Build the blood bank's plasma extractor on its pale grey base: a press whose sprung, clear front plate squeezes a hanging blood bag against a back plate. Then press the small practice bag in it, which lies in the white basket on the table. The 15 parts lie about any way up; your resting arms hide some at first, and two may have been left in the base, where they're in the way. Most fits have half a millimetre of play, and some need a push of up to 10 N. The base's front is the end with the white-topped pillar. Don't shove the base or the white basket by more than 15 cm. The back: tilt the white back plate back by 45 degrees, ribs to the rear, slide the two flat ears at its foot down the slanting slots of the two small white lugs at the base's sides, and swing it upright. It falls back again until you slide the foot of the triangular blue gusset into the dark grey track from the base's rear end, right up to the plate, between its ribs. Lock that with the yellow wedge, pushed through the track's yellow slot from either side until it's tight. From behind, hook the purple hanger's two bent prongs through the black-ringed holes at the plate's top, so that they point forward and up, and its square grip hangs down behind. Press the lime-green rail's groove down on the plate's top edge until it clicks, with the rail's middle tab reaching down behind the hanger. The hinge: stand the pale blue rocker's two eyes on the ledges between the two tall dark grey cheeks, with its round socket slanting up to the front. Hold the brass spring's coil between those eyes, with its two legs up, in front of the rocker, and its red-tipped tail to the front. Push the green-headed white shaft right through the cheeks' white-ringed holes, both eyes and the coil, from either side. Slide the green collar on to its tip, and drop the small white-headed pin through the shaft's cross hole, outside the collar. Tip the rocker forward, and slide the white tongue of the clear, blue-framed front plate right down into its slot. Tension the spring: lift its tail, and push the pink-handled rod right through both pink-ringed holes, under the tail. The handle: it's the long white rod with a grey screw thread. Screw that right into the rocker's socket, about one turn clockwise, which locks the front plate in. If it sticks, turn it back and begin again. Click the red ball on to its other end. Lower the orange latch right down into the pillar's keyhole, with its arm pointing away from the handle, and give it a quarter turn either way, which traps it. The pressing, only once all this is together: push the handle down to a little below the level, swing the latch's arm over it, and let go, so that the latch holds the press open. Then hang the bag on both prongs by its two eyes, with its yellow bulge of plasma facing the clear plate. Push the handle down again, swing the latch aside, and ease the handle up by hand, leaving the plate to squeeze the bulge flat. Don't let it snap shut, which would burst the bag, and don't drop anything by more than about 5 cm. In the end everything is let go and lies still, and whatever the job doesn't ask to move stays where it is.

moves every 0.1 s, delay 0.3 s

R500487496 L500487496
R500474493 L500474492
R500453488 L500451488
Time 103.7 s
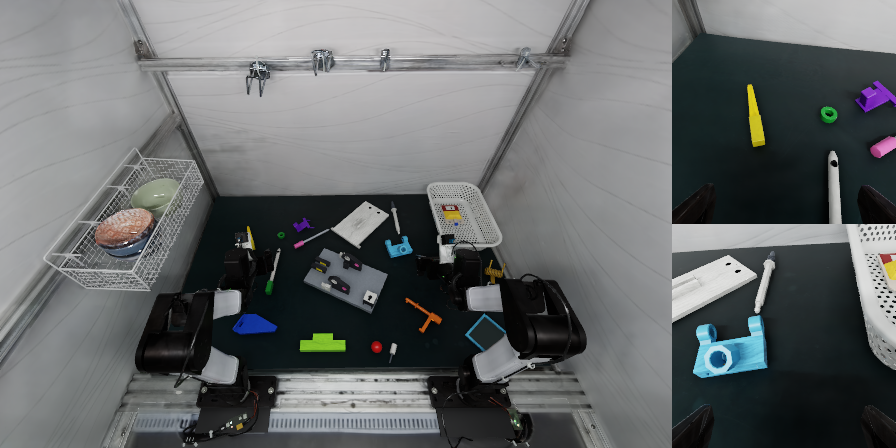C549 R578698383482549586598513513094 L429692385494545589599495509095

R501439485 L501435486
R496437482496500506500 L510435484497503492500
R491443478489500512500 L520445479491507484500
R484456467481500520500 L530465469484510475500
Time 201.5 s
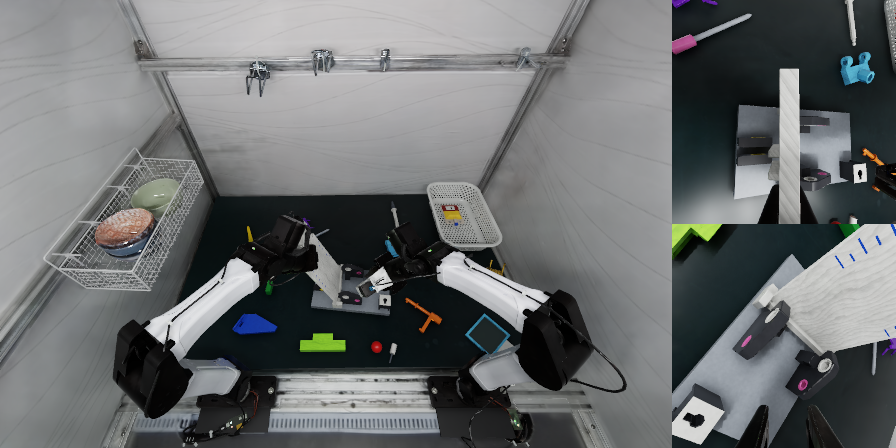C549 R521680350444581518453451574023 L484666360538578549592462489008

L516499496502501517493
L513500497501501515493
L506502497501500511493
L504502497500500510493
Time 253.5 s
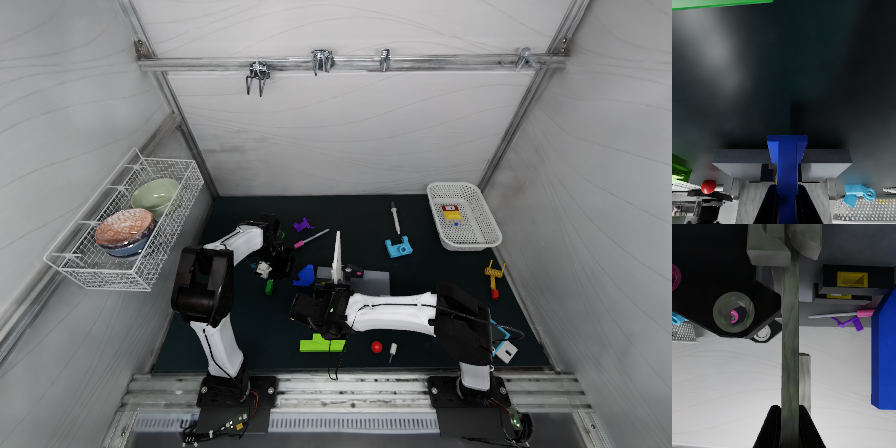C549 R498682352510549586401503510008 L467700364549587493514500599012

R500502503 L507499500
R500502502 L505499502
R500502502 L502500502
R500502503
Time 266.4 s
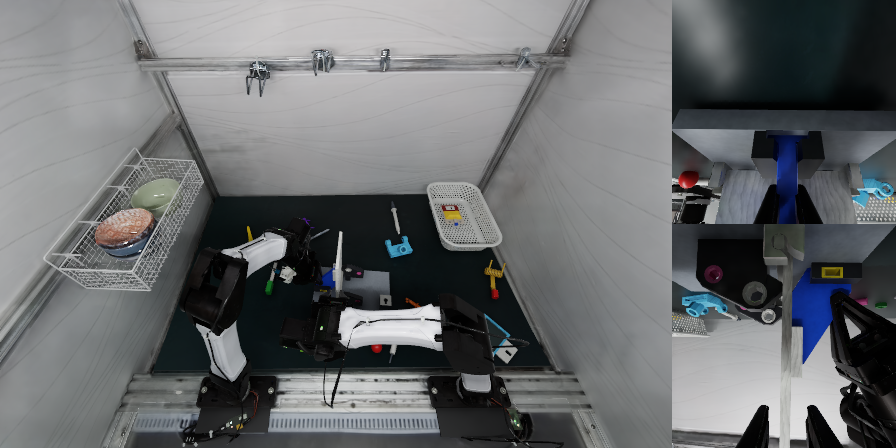C549 R497675339511548587401501512022 L486700361550587494511500599012

L486508507503498510500
L486508507503498510500
L480498506503498510500
L475486507503498509500
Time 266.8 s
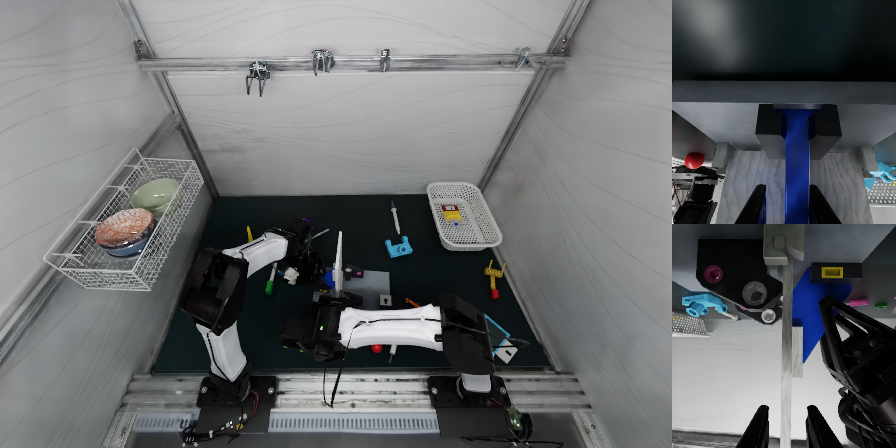C549 R497675339511548587401501512022 L490698359557581491513502599028

L473475506503499507500
L470468505503499506500
L476477502502499505500
L483489498501500506500
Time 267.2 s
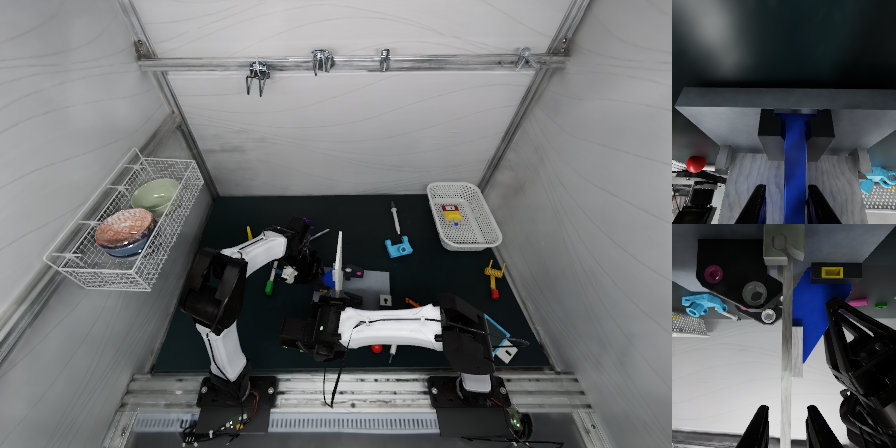C549 R497675339511548587401501512022 L487697360554584491513502599028

L488499496500500506500
L490502498500500505500
L491501500501500505500
L492501501502500505500
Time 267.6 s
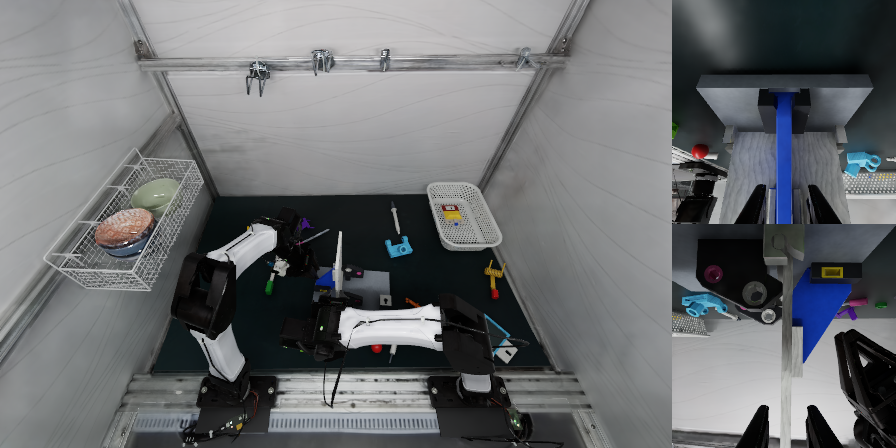C549 R497675339511548587401501512022 L483689361554584493512500599028

L493501502502499504500
L494499503502499503500
L496499502
L498499501
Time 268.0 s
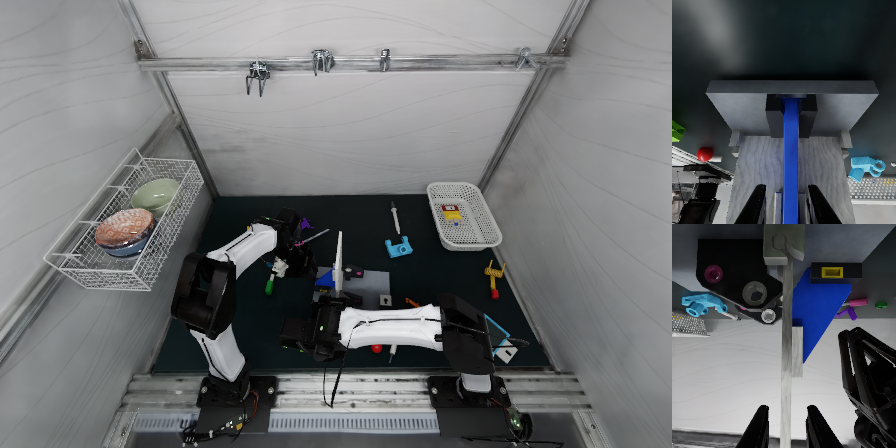C549 R497675339511548587401501512022 L482690360552585492513501599028

hold
hold
hold
L493495506505503501515
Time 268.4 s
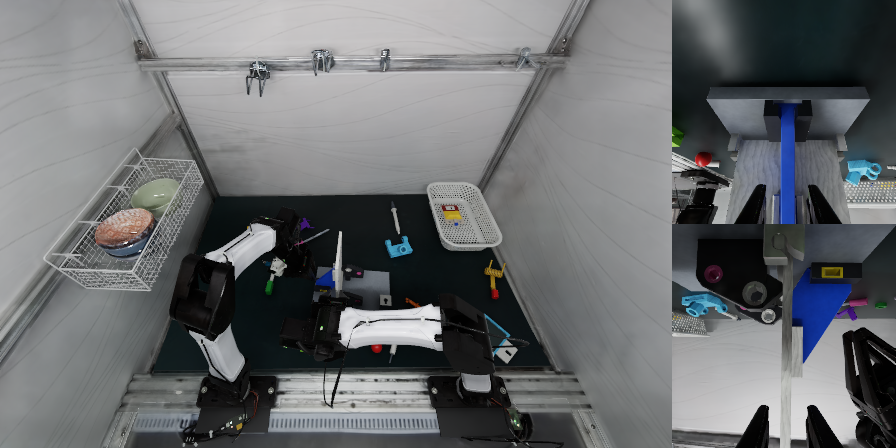C549 R497675339511548587401501512022 L480690361550586494512500599028

L484490511510506503515
L474493521520511507508
L469499527527515511500
L468507531531519515500
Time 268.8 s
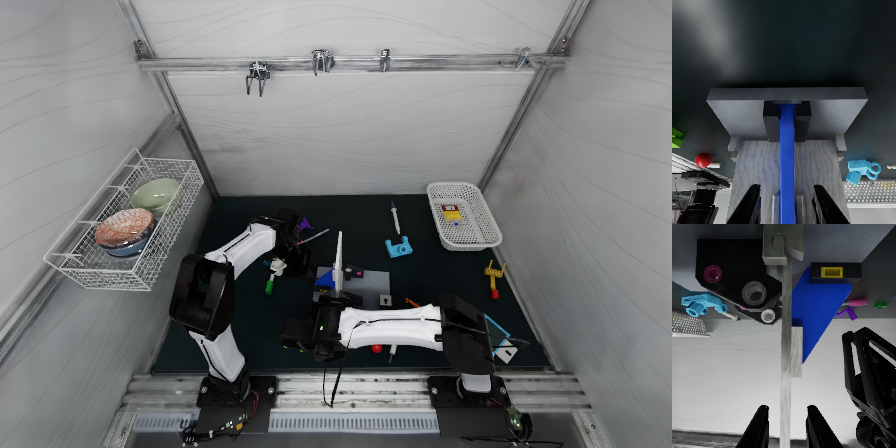C549 R497675339511548587401501512022 L480690361550586494512499599035

L468515533532520517500
L467519535532521520500
L466519538533520522500
L465516540533520525500
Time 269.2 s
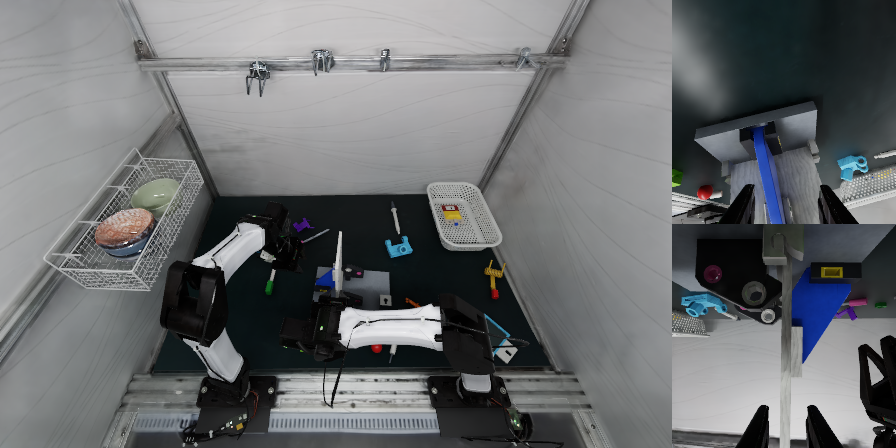C549 R497675339511548587401501512022 L470687369542590511526476594043

L464513541534519526500
L462510540533518528500
L460508539533517530500
L458504538532516533500
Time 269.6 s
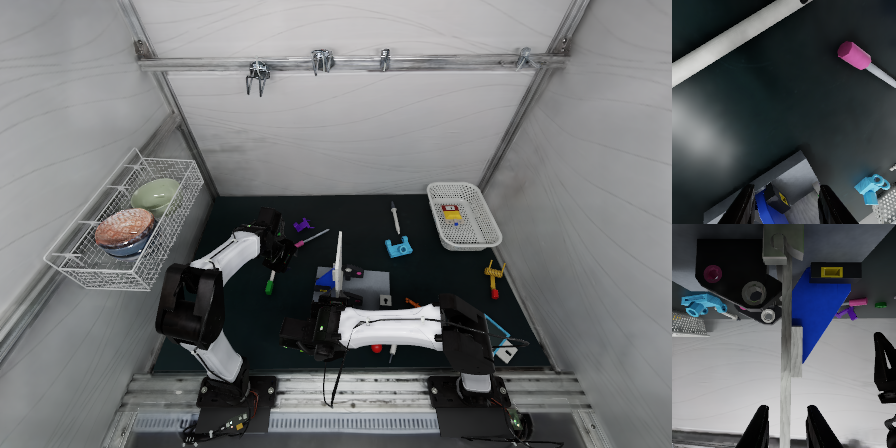C549 R497675339511548587401501512022 L460694377529591529549459577043

L457502537531515534500
L455498534530513536500
L454496530529511538500
L453494525527508539500
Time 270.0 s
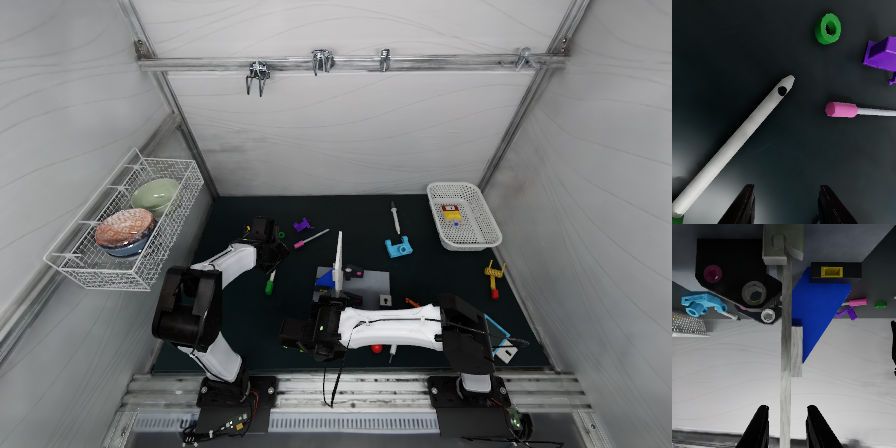C549 R497675339511548587401501512022 L449700384512586549571458556043

L453492523526507540500
L455491521522504536500
L459493519519502533500
L468497519514501525500
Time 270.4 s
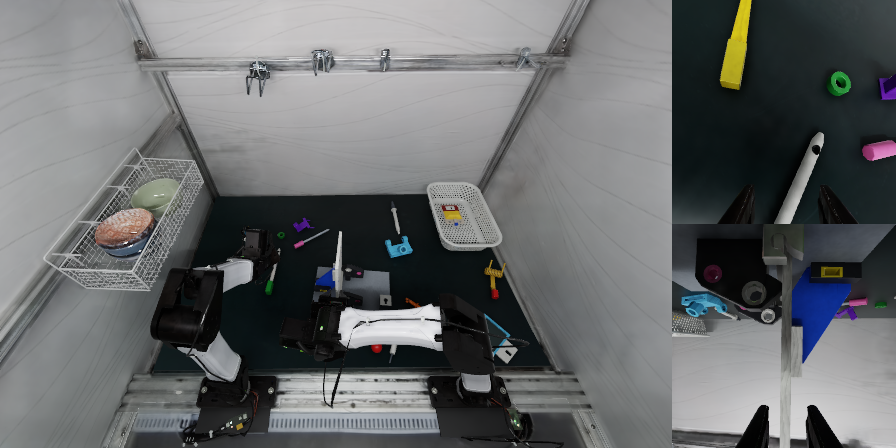C549 R497675339511548587401501512022 L436703389492574567589474538043

L475499519511500519500
L485497515509500512500
L492496510507500507500
L496495507506500504500
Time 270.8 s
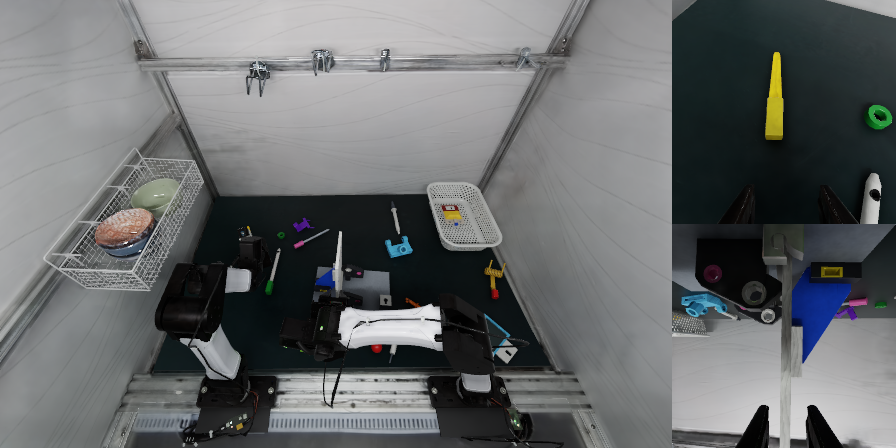C549 R497675339511548587401501512022 L424704393476559577594495533043

L497499505505500503500
L497501503504499502500
L497502502503499502500
L498503500
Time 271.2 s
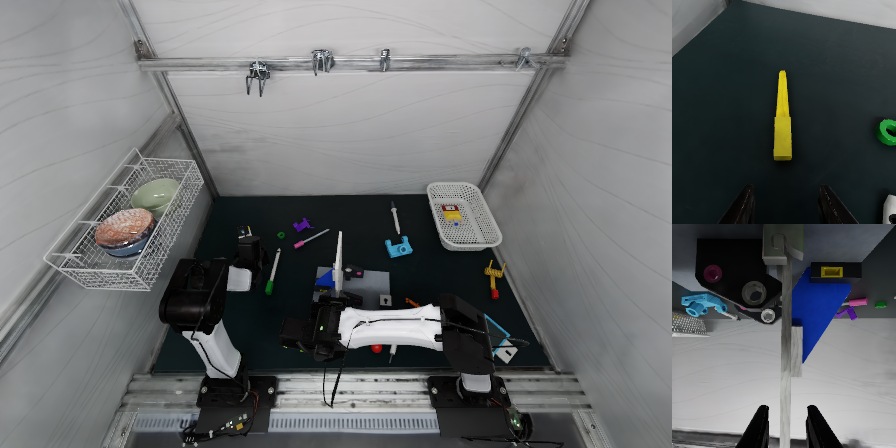C549 R497675339511548587401501512022 L422703396473554580595500532043

L499501500
L499500501
hold
hold
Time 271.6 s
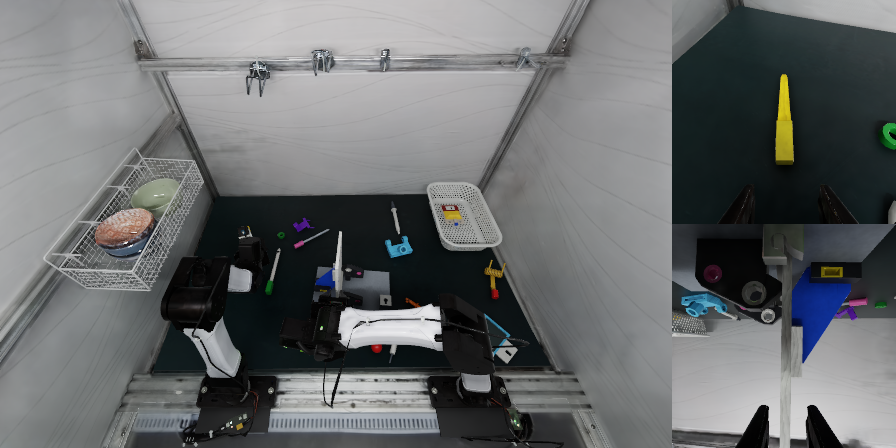C549 R497675339511548587401501512022 L422703396472552581594501533043

hold
hold
L495508510
L492513519
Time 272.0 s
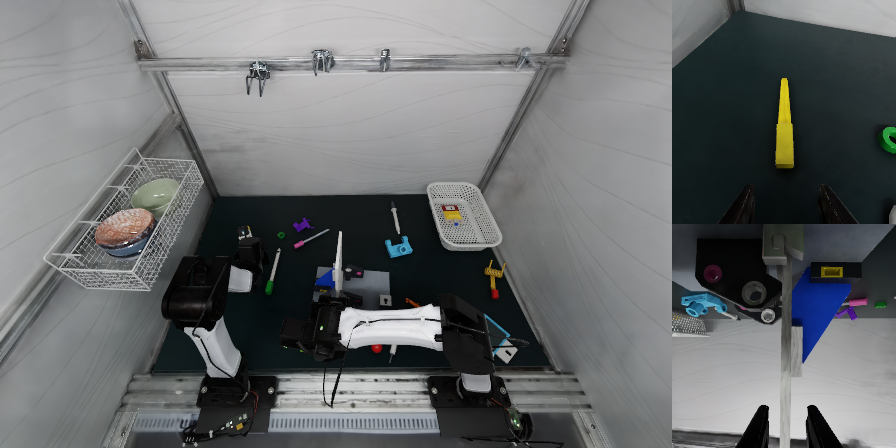C549 R497675339511548587401501512022 L421703396471551581594500533043

L490514526
L494506528
L497499527504502499500
L499497524504502499500
L500497519503502499500
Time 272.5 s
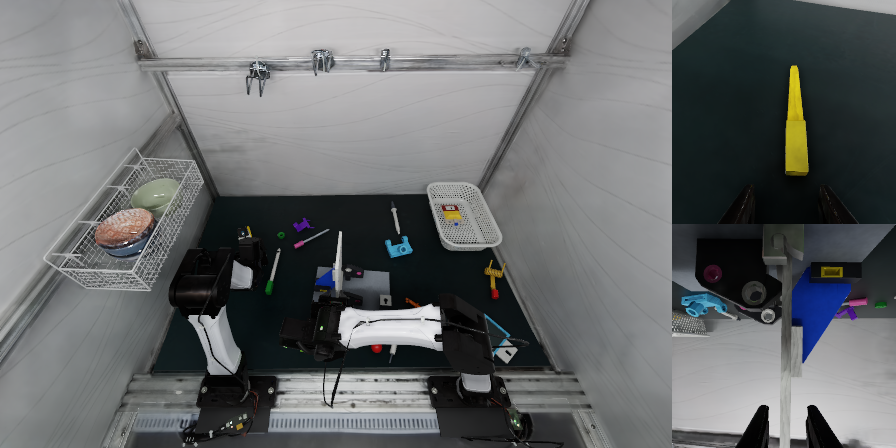C549 R497675339511548587401501512022 L418710400469554578594503535043

L500497516502502499500
L500498515502502499500
L500498515502502499500
L500500515
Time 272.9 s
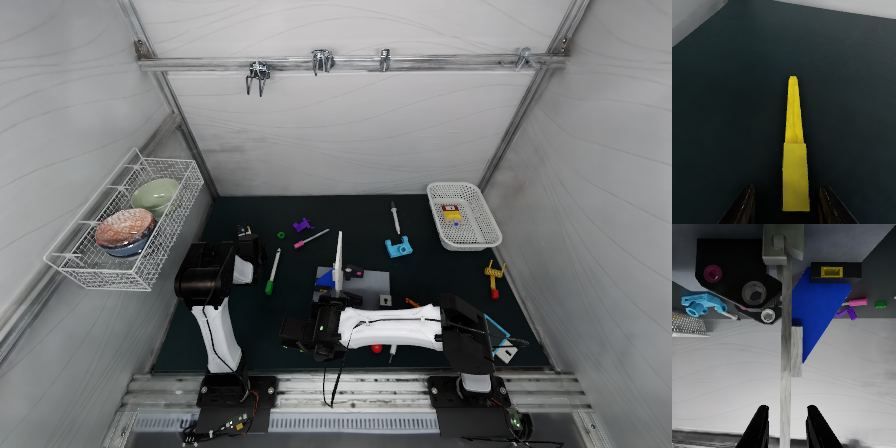C549 R497675339511548587401501512022 L417711405469553579594502535043

L500499515502502499500
L501497514502502499500
L502496511502502499500
L503496508
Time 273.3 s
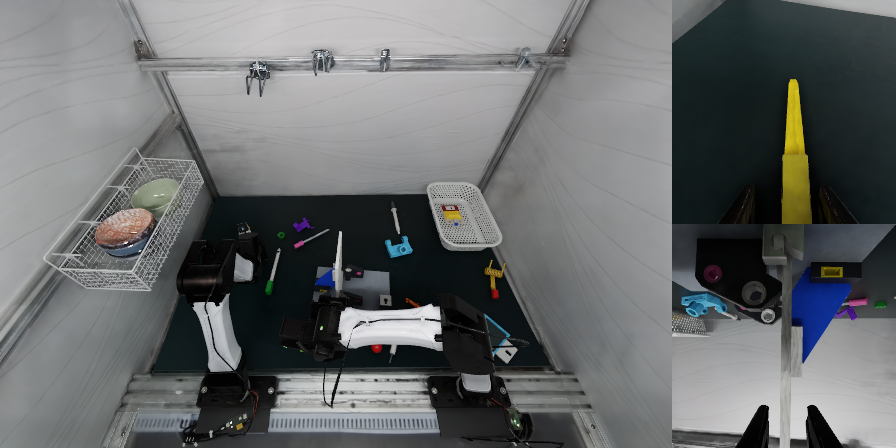C549 R497675339511548587401501512022 L416713407470553579594502535043

L503496507
L503496507
L503496507
L502496506
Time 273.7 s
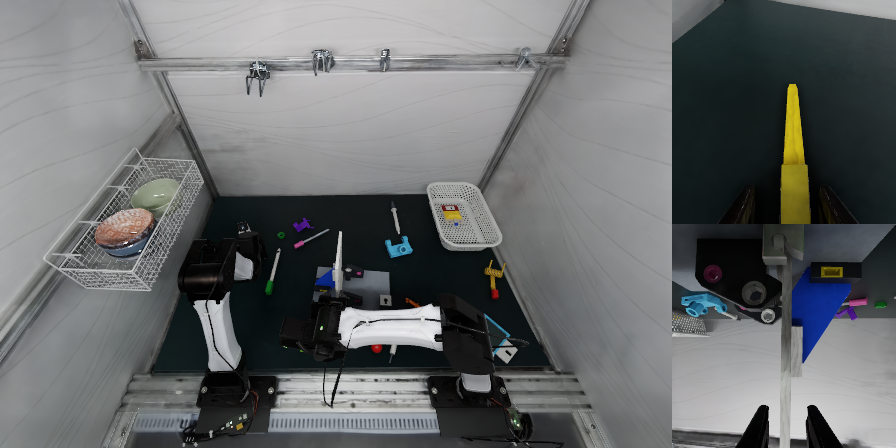C549 R497675339511548587401501512022 L416713408470553579594502535043

L501498503
hold
hold
hold
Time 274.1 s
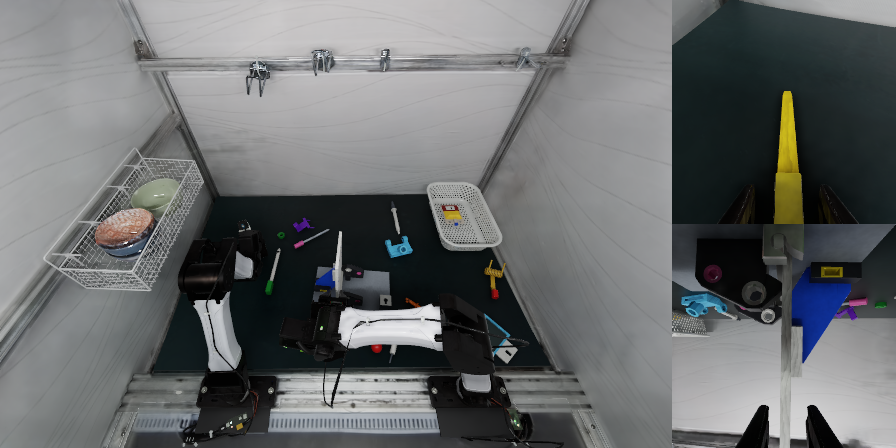C549 R497675339511548587401501512022 L416712410471552581594501533043

hold
L500501500500499500460
L500501500500500500460
L500500500500500500480
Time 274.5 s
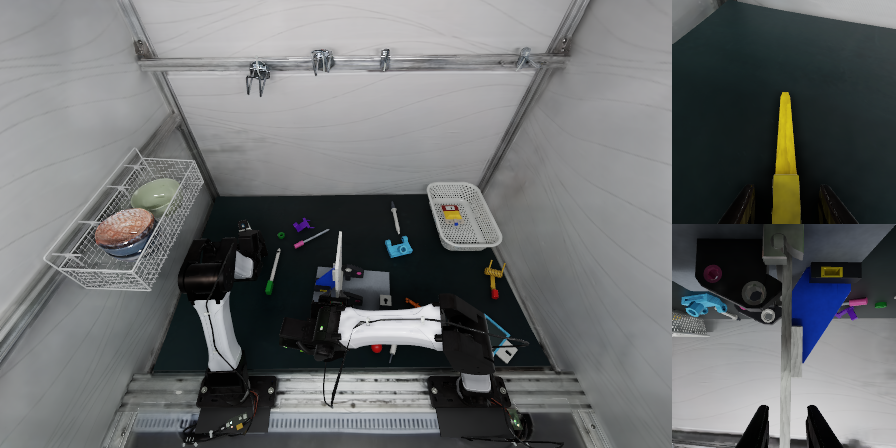C549 R497675339511548587401501512022 L416712410472552581594500533043

L500500500500500500485
L500500500500500500485
L500500500500500500485
hold
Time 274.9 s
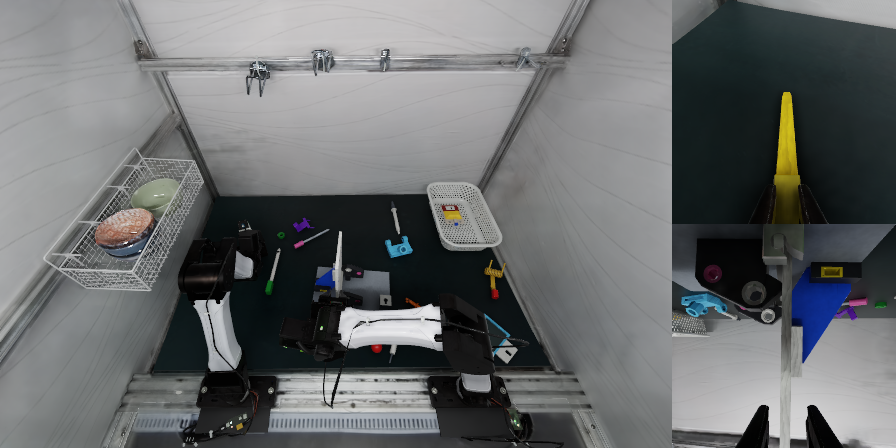C549 R497675339511548587401501512022 L416712410472552581594500533016

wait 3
R507492492498503504500 L500490500
R515483485497507508500 L500479500
R531478488493515516500 L514462492499500498490
R546475494490522523500 L528444485498501497490
R558477501488528529500 L545440474499502496490
R562482506487531531500 L558452463496503495490
R561493505486532530500 L559476449492502494490
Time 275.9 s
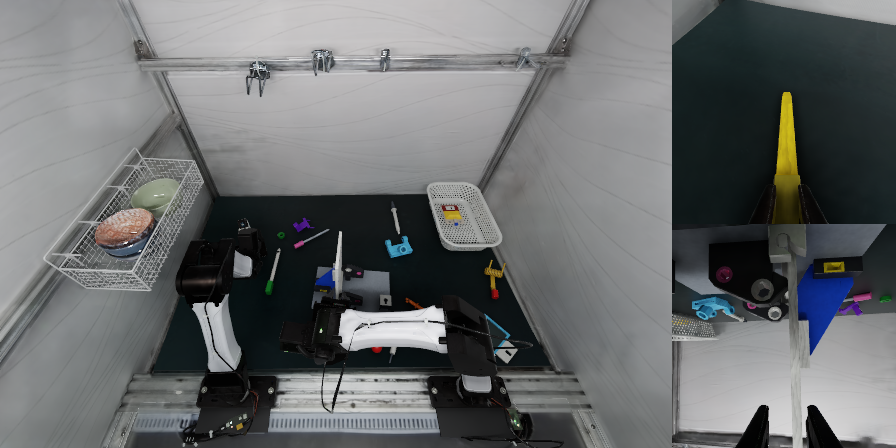C549 R500672336513550586402494518022 L417708409472554579594501533016

R557501502486532529500 L553493439488501495490
R551505499486531530500 L547499433488500496490
R548506497487531531500 L543498432489499497490
R543507495488531532500 L539499429491499498490
